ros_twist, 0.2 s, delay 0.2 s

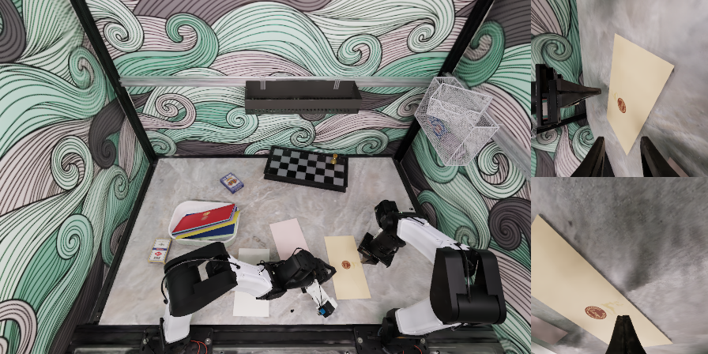R 228 -279 35, -1 21 -98, -61 -78 -16, 0. L 176 -147 57, 26 -82 -52, -16 49 -86, 35. Camera -128 53 884, 65 0 -76, -1 -100 0

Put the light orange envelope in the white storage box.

right_twist: {linear: {x: -0.001, y: -0.003, z: -0.018}, angular: {x: 0.00, y: 0.00, z: 0.00}}
right_gripper: {position: 0.000}
left_twist: {linear: {x: 0.001, y: -0.015, z: -0.032}, angular: {x: 0.00, y: 0.00, z: 0.00}}
left_gripper: {position: 0.036}
